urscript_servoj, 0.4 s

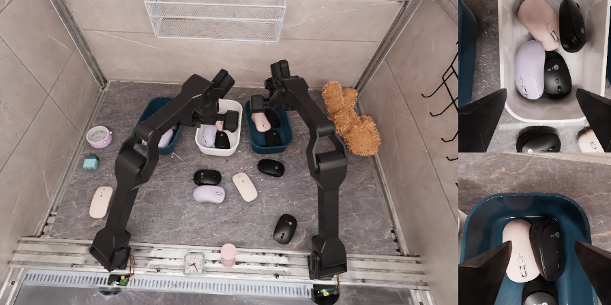R joints 15 132 119 -48 3 6, 550 -173 95, 49 7 -87, 14 -99 0, 68. L joints -34 131 128 -74 -7 -29, 422 50 121, 25 -2 -97, -6 -100 0, 77. Camera -111 -24 821, 52 1 -85, 4 -100 2
servoj([0.2552, 2.3027, 2.0757, -0.8306, 0.0564, 0.0962]) # right
rq_move(53) # right
servoj([-0.5860, 2.2820, 2.2340, -1.2970, -0.1266, -0.5101]) # left
rq_move(26) # left

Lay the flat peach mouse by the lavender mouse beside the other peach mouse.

servoj([0.2564, 2.3017, 2.0948, -0.8542, 0.0586, 0.0969]) # right
rq_move(50) # right
servoj([-0.5842, 2.2914, 2.2783, -1.3319, -0.1220, -0.5120]) # left
rq_move(27) # left
